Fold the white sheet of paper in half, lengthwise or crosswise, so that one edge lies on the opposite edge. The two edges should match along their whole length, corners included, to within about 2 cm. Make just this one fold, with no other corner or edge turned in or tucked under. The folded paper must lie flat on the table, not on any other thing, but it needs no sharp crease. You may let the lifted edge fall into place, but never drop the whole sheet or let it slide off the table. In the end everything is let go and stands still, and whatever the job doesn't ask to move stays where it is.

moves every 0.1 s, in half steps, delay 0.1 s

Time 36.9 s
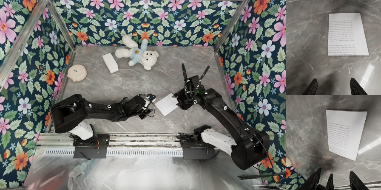C562 R547699346463587534548549427049 L511714343561567543557500418049

hold
hold
hold
hold
hold
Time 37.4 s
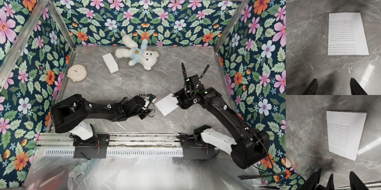C562 R547699346464587534549548427049 L511714342561567543557500418049

hold
hold
hold
hold
hold
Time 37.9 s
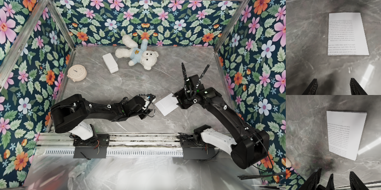C562 R547699346464587534549548427049 L511714342561567543557500418049

hold
hold
hold
hold
hold
